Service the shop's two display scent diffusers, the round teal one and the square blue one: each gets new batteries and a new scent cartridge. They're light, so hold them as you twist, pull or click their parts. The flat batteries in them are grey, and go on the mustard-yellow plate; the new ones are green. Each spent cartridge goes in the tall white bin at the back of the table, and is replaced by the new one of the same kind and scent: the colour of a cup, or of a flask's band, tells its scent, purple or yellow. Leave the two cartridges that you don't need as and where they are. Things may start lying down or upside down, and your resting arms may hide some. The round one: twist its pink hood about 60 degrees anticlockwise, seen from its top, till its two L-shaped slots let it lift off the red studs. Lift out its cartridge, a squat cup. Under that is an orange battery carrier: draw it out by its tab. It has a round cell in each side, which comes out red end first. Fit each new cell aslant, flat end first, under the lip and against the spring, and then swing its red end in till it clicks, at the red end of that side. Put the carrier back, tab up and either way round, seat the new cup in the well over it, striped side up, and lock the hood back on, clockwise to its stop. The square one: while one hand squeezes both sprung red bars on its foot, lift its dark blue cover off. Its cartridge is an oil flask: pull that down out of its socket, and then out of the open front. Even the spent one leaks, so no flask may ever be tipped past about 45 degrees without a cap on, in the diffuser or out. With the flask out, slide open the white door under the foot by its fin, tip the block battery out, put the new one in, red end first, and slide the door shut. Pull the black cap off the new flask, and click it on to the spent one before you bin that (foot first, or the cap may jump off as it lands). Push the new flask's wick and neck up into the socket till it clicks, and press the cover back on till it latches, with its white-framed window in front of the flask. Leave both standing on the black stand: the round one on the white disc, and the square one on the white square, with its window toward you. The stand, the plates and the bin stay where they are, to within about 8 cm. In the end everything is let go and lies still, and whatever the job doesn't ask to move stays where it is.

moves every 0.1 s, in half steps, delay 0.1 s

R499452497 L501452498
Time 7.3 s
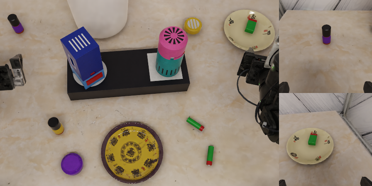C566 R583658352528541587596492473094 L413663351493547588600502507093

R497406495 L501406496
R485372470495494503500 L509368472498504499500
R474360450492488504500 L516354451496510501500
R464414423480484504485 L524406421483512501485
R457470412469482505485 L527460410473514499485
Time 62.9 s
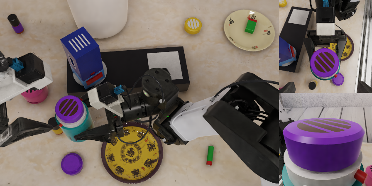C566 R465648303403502475475501597066 L459622301567572518527499404078

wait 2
L511514506497502501500
L523528512495504503500
L529538514495504503500
L527540515
L520532515
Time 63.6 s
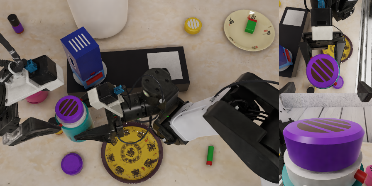C566 R465648303403502475475501597066 L463626301567573513522497403078

L512518514
L508516513501494503500
L508516513499494502500
L510520509
L510520509
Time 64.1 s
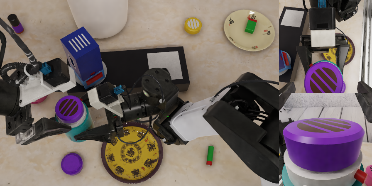C566 R465648303403502475475501597066 L466629303567573513522497403078

L508520509
L508518509
L504516508
L502510507
L498508506
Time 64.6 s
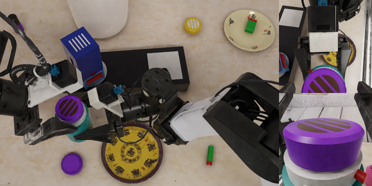C566 R465648303403502475475501597066 L468632303567573513523497403078

L498506506
L497508503
L497508503
L497506501
L497504501
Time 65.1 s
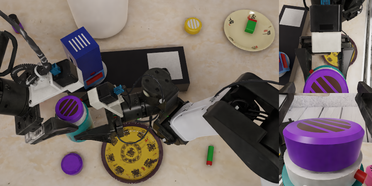C566 R465648303403502475475501597066 L468632304566573514524497403078

hold
hold
hold
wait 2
L500500500500500500460
L500500500500500500460
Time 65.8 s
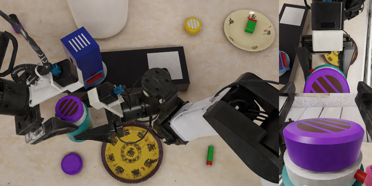C566 R465648303403502475475501597066 L468632304566574514525497403068

L500500500500500500460
L500500500500500500460
L500500500500500500460
L500500500500500500460
hold
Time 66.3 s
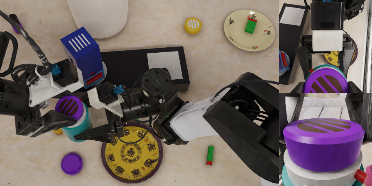C566 R465648303403502475475501597066 L468632304566574514525497403051

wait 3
L500478500
L502456501
L501442528503492499490
L503434554505484497490
L502446564503480497490
L501462574503474497490
L498470583504470495490
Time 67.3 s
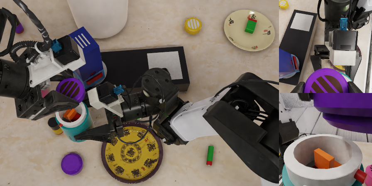C566 R465648303403502475475501597066 L469625311565574518530497405051

L497468598508466494490
L500468578510474495490
R523500495 L500464582513474494490
R545502490 L500460589513472494490
R567504482 L501458606515468492490
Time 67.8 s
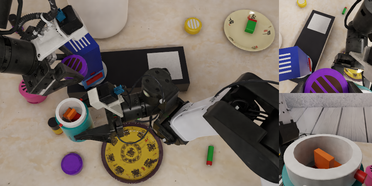C566 R465648302403502474474501597066 L470625324562574527545496411051

R555504486 L499462586515474494490
R558504490 L497462585515472494490
R561504488 L495458591515470494490
R575510483 L498454609515466492490
R557508487 L497460587515474494490
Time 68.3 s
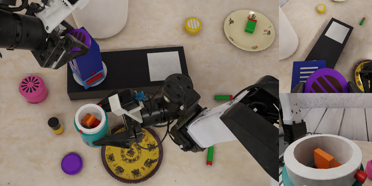C566 R474647300403501474474500597066 L470623337558573537557497418051

R557508485 L495462587515472494490
R561508482 L493458590515470494490
R575512478 L496454608515466492490
R556510485 L495458587515474492490
R533510490 L493460586515472494490
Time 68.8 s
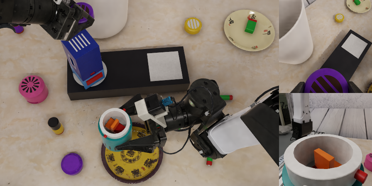C566 R487647297403501475475499597066 L471622354551571549570498429051

R515512492495498496490 L492458590515470494490
R510516495493500496490 L494452608517466493490
R509516497493500496490 L493460584515474494490
R509516497493500496490 L494462582515472494490
R509516499493502496490 L495458587515470494490
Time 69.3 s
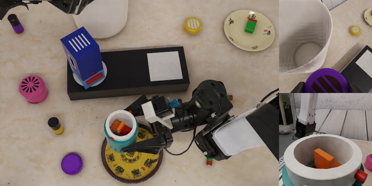C566 R489646296404500473473497596066 L472620367544569557580499440051

R506514500493502496490 L495452604515466494490
R502510501495500496490 L495460580513474494490
R500506500 L490470575510472495490
R500506500 L490476568508474496490
R499506502 L492472575509472497490
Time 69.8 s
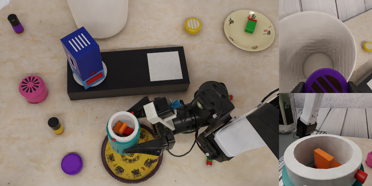C566 R490647296404501474474500596066 L472617383535565567589499454051

R499504502 L493478567509474497490
L491484546505480497490
L493494527504486499490
L494500517504490499490
L496504513506492500490
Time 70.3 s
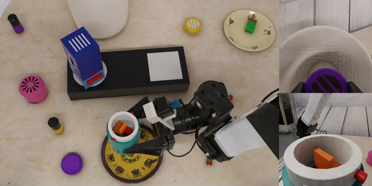C566 R490648296404502474474502596066 L471617393528564572593499464051

L499508515506494500490
L499502515509496499490
L501490517511496497490
L503488518511496497490
L501482515513496498490
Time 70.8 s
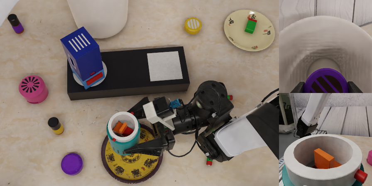C566 R490648296404502473473502596066 L471623394526566570594499466051

L501478515513496498490
L500480513511496497490
L501470511511496497490
L503468511511498497490
L501470509511498497490
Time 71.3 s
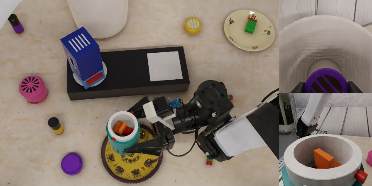C566 R490648296404502473473501596066 L471624394526566571594499467051

L501470509511498497490
L501472509511498499490
L501476504509498499490
L501480503
L500484500
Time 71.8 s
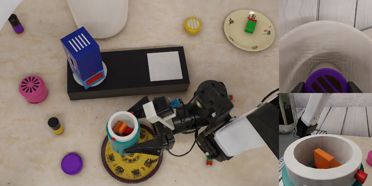C566 R490648296404502473473501596066 L471623396525563574595500468051

L499486497
L499490497
L499490496
L499490496
L499490496
L499492496
hold
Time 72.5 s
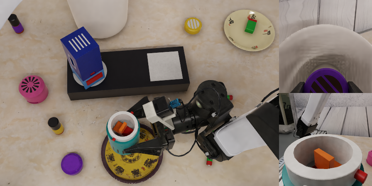C566 R490648296404502473473501596066 L471621396525561575595500468051

hold
L500508500
L500508500
L500508500
L500508500
L500506500
L502504501
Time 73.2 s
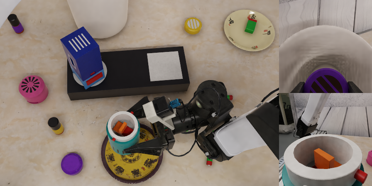C566 R490648296404502473473501596066 L471620396525561575595500468051

hold
hold
L499502502498500499523
L499502502498500499523
L499500502500500500521
